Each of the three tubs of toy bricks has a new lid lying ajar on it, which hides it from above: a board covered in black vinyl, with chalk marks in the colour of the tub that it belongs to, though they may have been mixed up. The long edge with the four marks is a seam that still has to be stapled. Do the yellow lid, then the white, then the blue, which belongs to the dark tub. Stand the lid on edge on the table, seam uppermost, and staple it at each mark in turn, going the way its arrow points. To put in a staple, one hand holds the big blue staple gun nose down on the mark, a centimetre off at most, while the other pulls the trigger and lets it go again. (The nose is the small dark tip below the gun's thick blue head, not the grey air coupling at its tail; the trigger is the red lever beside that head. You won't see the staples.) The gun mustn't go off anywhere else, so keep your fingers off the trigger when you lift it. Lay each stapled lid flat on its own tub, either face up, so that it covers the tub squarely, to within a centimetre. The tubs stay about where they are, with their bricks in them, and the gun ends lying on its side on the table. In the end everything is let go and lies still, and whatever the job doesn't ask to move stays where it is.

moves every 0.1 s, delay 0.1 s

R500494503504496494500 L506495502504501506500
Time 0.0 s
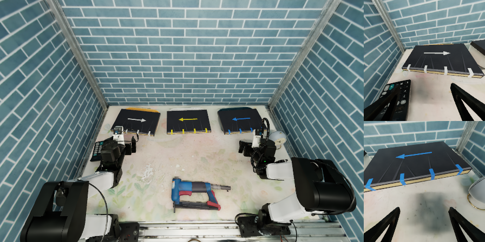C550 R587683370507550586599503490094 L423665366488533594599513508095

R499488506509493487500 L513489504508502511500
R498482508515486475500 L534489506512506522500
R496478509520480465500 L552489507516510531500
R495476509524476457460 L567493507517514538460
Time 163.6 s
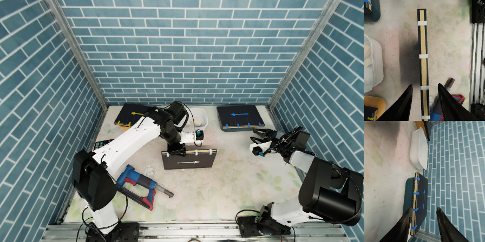C550 R583661368438529573493405531048 L500653340539592501503500400048

L518524508503499497500
L517522508503498498500
L513517507503498498500
L509511506502499499500
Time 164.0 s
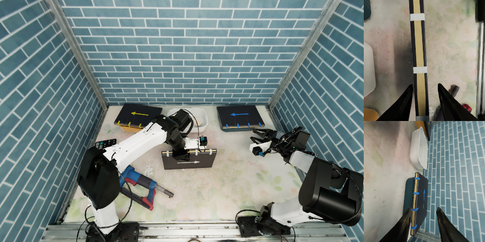C550 R583661368438529573493405531048 L504662340539592501502500400048

L506504506502499498500
L504500506502499498500
L503498505502499499460
L502498504502499499460
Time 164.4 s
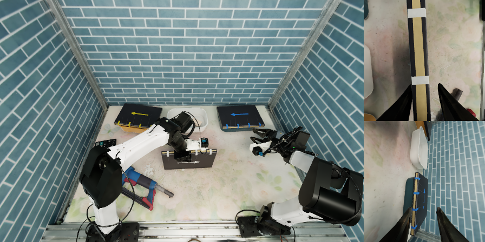C550 R583661368438529573493405532048 L506665340540592501502500400039

L502498504501499499471
L501498501501500499483
L501498501501500499483
L501498501501500499483
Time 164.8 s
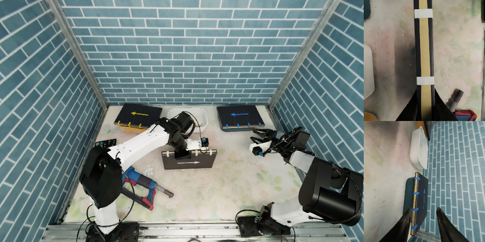C550 R583661368438529573493405532048 L506665341540592502503501400018

L504485502502500497490
L507473503503501494490
L509451507507501492490
L511429511511502490490
L510413533521501491490
L510404554532501491490
L507405579542500494490
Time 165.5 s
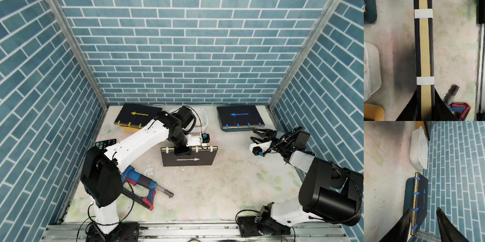C550 R583661368438529573493405532048 L506655343539592505502505400018

L501410593548499498490
L495415599550496501490
L491414600551494503490
L494418581545495500490
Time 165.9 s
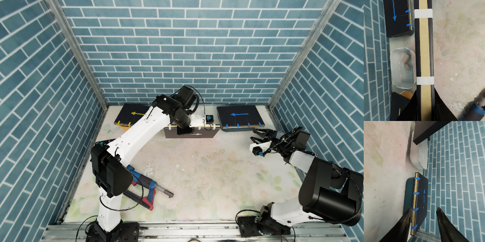C550 R583661368438529573493405532048 L508640365536587533500536407018

L498417563540496496490
L500423541532498492490
L503426528527499490490
L505428524525499489490
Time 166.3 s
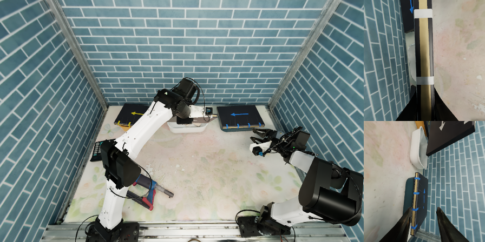C550 R583661368438529573493405532048 L506637378529583547497550414018

L505428524525498488490
L505429523524498488490
L504429523524498488490
L504431522523498488490
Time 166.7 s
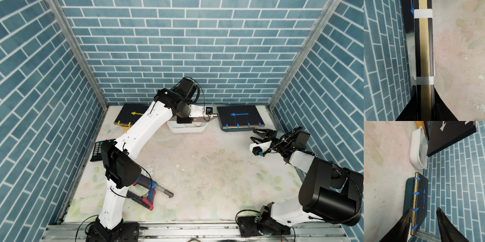C550 R583661368438529573493405532048 L506636379530582549497552415018

L504440520521498489490
L504452516517498490490
L503461512514499492490
L504468508511499493490
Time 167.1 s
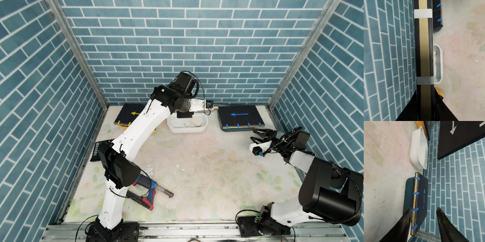C550 R583661368438529573493405532048 L506627382532575558500561421018

L505474507509500493490
L506482506507500495490
L506491505504500496490
L505498504
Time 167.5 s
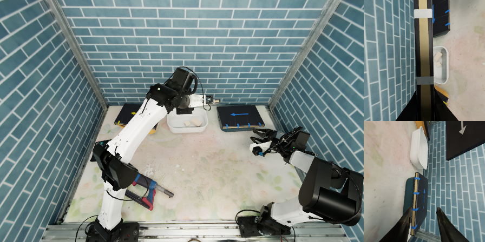C550 R583661368438529573493405532048 L506620383535569564504567426018

L503503502
L502505501
L502505501
L502505501
L502505501
L502505501
L502505501
L502505501
L502505501
L504503508505501499490
L506501515511500498490
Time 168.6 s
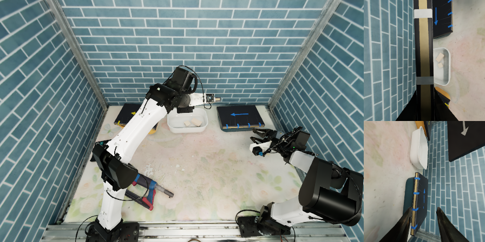C550 R583661368438529573493405532048 L507619384536567565505568427018

L504509523520500498490
L500509526527499498490
L496505528533498498490
L495496532538497496490
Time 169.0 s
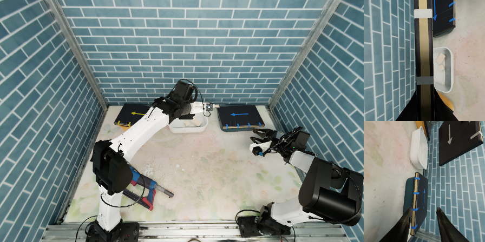C550 R583661368438529573493405532048 L509634388536563569503573432018

L496491535541496495490
L494488535541496495490
L493491534540496496490
L494500535538496496490
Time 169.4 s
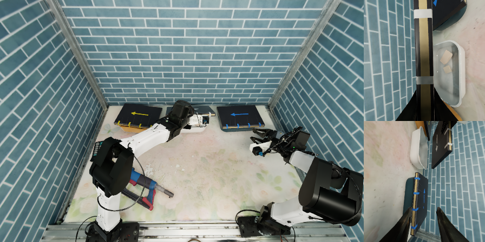C550 R583661368438529573493405532048 L508649394536546581501587450018

L495516531530496498490
L495533524521497501490
L495531513512497502490
L496521507508498502490
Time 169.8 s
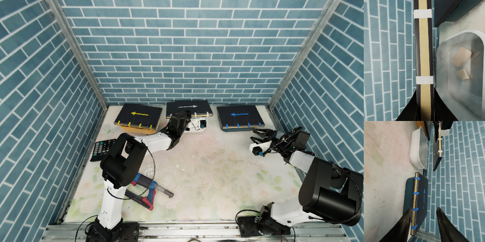C550 R583661368438529573493405532048 L507658401535527590503595470018

L497501504507498500490
L499487505509499498490
L499482506510498497490
L498484505509498498490
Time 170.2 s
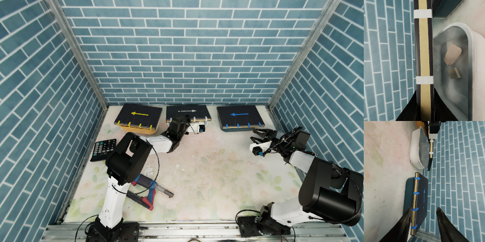C550 R583661368438529573493405532048 L506665401534528590500595470018

L498488504507498498490
L498491504506498499490
L498492503505499499490
L499494502504499499490
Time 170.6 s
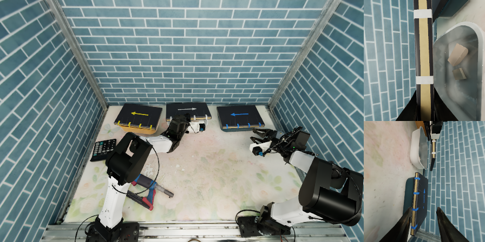C550 R583661368438529573493405532048 L506662402534524591501596474018

L500495502503500499490
L500496502503500498490
L500495502503500498490
L500495501503500498490
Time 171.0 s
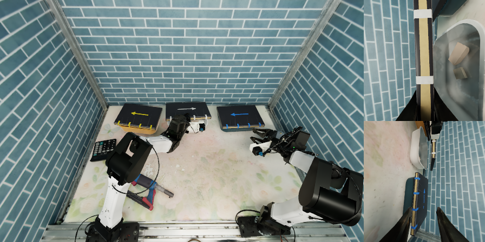C550 R583661368438529573493405532048 L506663402533524591500597474018

L500493501503500498490
L501492502504500498490
L501490502504500497490
L501490502504500497490
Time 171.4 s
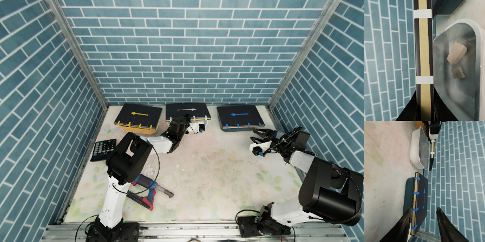C550 R583661368438529573493405532048 L506664402533525591500596473018

L501489502504500497490
L501489502504500497490
L501489502504500497490
L502489502504500497490
L502488502506500496490
L502488503507500496490
L503490503509501495490
L504492502510501494490
L504496501509501495490
L504498500508501496490
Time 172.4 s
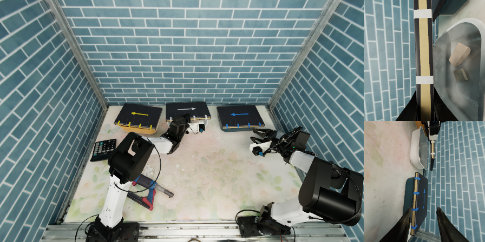C550 R583661368438529573493405532048 L506664402533520592503597477018

L503508498503501498490
L502516496499501500490
L502511497499501500514
L503505498501501500505
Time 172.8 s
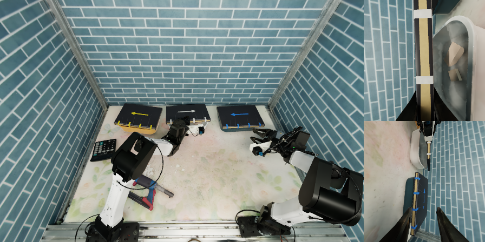C550 R583661368438529573493405532048 L506669402533521592502597477019

L503501498
L503508497
L503514496495502502500
L503515496495502502500
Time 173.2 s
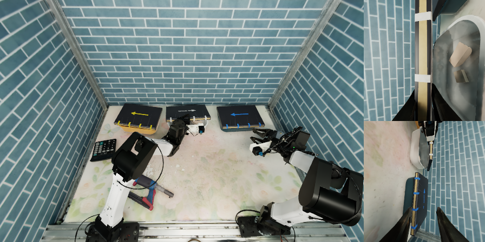C550 R583661368438529573493405532048 L506666403533515593504598482024

L503515496495502502500
L503514496495501501500
L502514496495501501500
L501514497495501501500
L499513498496500502500
L500512497496500502500
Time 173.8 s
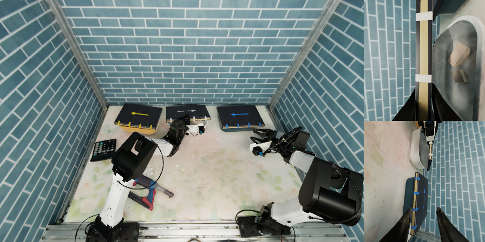C550 R583661368438529573493405532048 L506667403533516593504598481024

L500510498497500501500
L499508499
L500505499
L499504499
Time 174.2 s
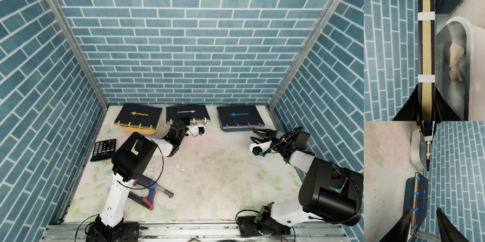C550 R583661368438529573493405532048 L506669402534519592503598479024

L500503499
L500502500
hold
hold
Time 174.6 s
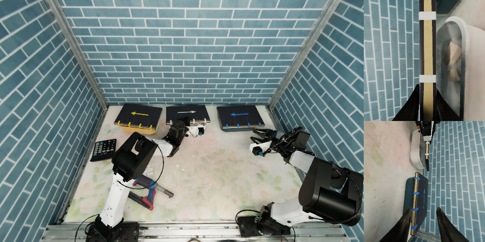C550 R583661368438529573493405532048 L506670402534520592503598478024

hold
L500507499494500500500
L499514497487500501500
L499518495475501501517
L498515494467501500517
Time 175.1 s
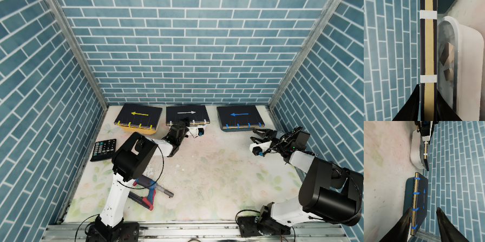C550 R583661368438529573493405532048 L505673401533526591502596472027

L499503493465501498518
L497504488463501498509
L496499481473500498505
L497494474482500499500
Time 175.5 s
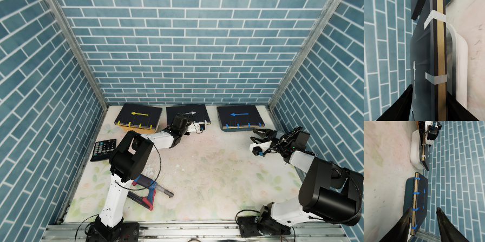C550 R583661368438529573493405532048 L507674403534547582505586448049

L499489463494500500500
L499487456502500501500
L493489452504501504500
L486493454503502507500
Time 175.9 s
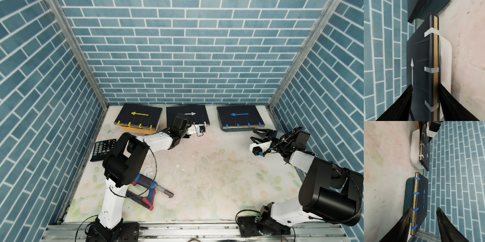C550 R583661368438529573493405532048 L507672393535551579506583444049

L452512465488502515500
L423537470473502523500
L400549476461502526533
L389556471453502527533
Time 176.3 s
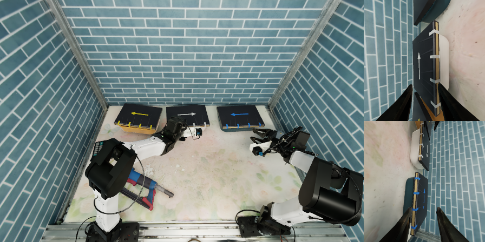C550 R583661368438529573493405532048 L497665388532551580503583445056

L397543471454504523518
L407524472458506518500
L413513477462507515500
L414513480463506514500
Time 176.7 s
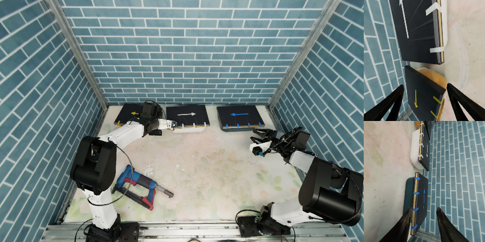C550 R583661368438529573493405532048 L463665394517573566495567426081

L417528483463505513500
L421543482462505512500
L441550477465504509500
L460547475470504505500
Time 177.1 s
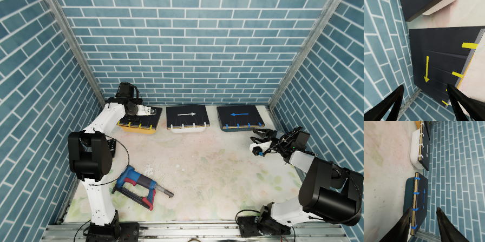C550 R583661368438529573493405532048 L435659406505581558491558419081

L483540468474505502500
L497534466477505501500
L502532465479505500500
L503533465479504499500
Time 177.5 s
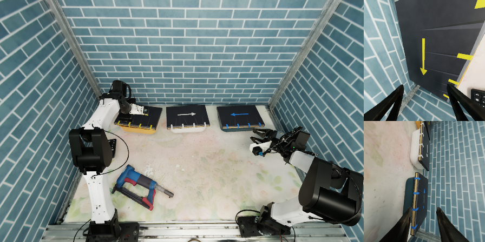C550 R583661368438529573493405532048 L427662407502585552489552415081

L503533467480504499500
L503532467480504499500
L504530469482503499500
L503523472484502499500
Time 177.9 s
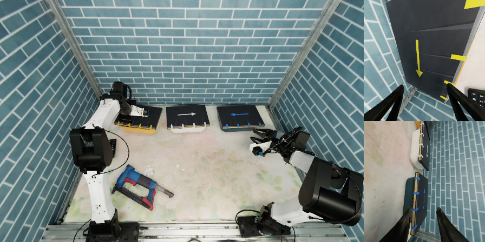C550 R583661368438529573493405532048 L428665405502588548487547413081

L503515476487501499500
L502511479490501499500
L501508484492500499500
L501505489495500499500
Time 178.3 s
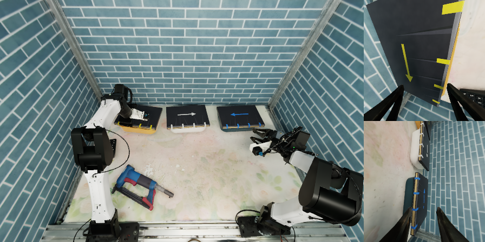C550 R583661368438529573493405532048 L428669401503592540485540410081

L500504492496500499500
L500502496
hold
hold
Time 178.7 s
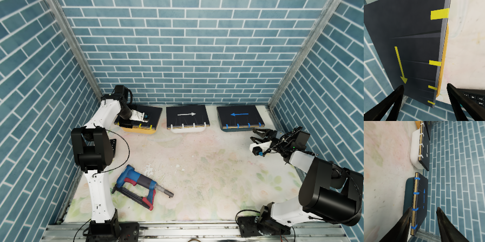C550 R583661368438529573493405532048 L429670399504593536485536408081

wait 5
L499499502
L499499502
L499499502
L499498502
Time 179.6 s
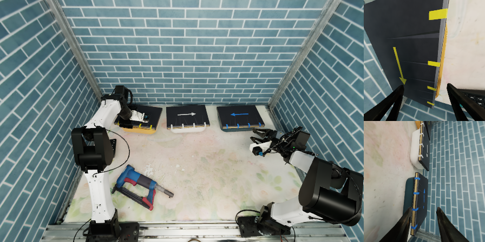C550 R583661368438529573493405532048 L429670398504593535485535408081

L499497502
L499498501
hold
hold
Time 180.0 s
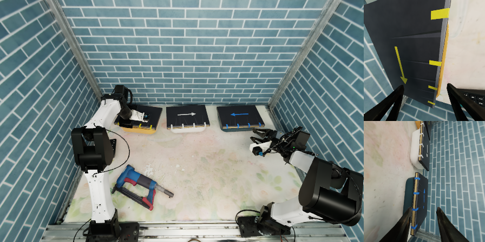C550 R583661368438529573493405532048 L428670399504593536485536408081

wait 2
L499502500
L498504501
L494511503
L491517504499500501500
L491522504
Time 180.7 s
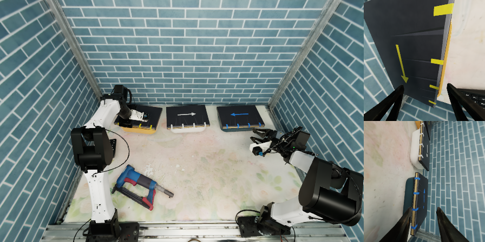C550 R583661368438529573493405532048 L427670400504593537486537408081

L491524503497500501500
L495520503
L498516504
L500510504
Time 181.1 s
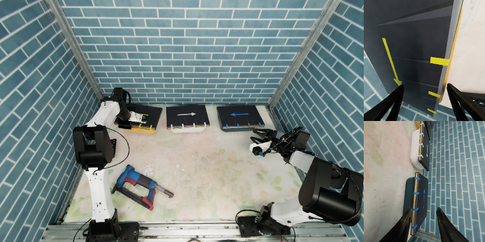C550 R583661368438529573493405532048 L425676401504594535486535407081

L500503505
L500518489492500501500
L500536474483500501500
L501551459476500501500
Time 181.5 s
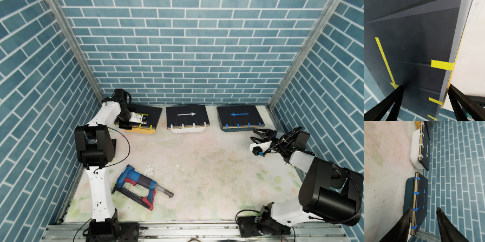C550 R583661368438529573493405532048 L425678402504594535486535407081

L500565444468500501500
L500565444470500501500
L500564445471500501500
L500564444472500500491
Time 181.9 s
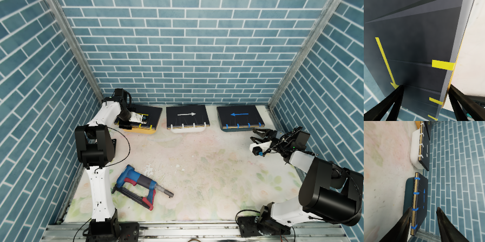C550 R583661368438529573493405532048 L425678402504594535486535407081

L500563444474500500491
L500564440473500500490
L500564439472500501493
L500564440471500501495
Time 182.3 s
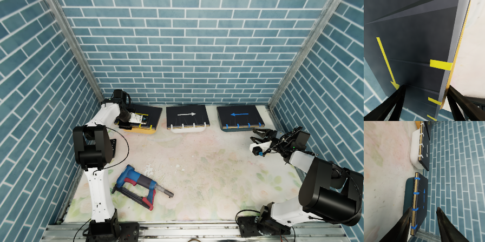C550 R583661368438529573493405532048 L425678402505592538486538409074

L500564441470500501500
L500548457477500501500
L500532473485500501500
L500516486493500501500
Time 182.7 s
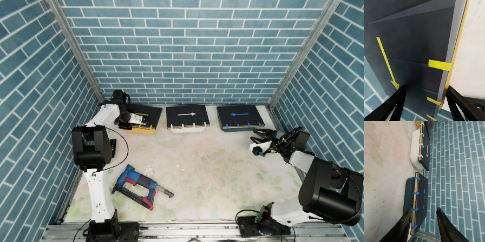C550 R583661368438529573493405532048 L425678402505592539486540409072

L500498500501500501500
L500496498
L500494495
L499484492504500501500
L499474489507500500500
L497464479516501499510
L496454474525501499511
L495450466531501498507
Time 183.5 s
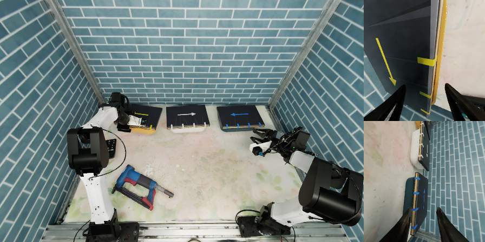C550 R583661368438529573493405532048 L424676395505590543487543411077

L495447469535501498500
L496457478530501498500
L498468484522501499500
L500477497515501500500
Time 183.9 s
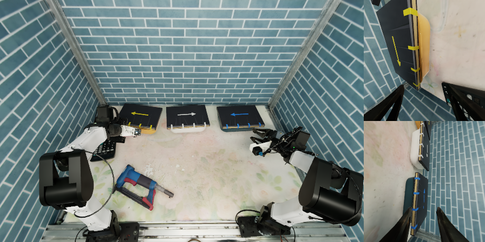C550 R583661368438529573493405532048 L421667380507578562490563423080

L501484501510501500500
L501487504507501501500
L501488502506501501500
L501490501505501501500
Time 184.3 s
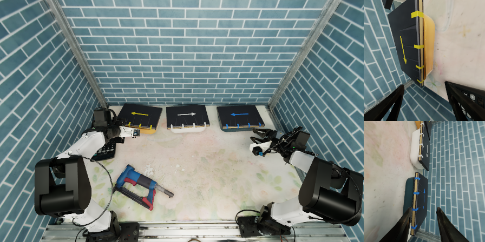C550 R583661368438529573493405532048 L421665380508573568490568428080

L501491500504501501500
L501491499503500501500
L500492500
L500496500
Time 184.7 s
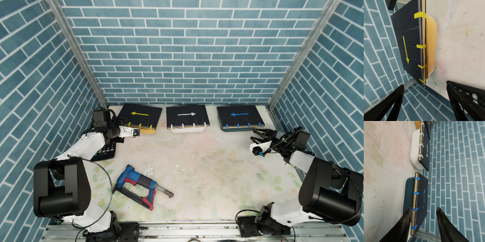C550 R583661368438529573493405532048 L422663380508571570489570430080

hold
L500502499
L500502499
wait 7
L498499505505502499460
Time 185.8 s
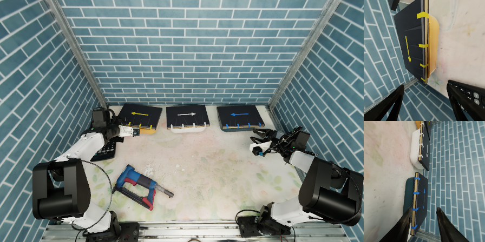C550 R583661368438529573493405532048 L421662380508570571489571431080

L496496510510504498460
L490496515519506497472
L484495519527508497493
L479498520531510496500
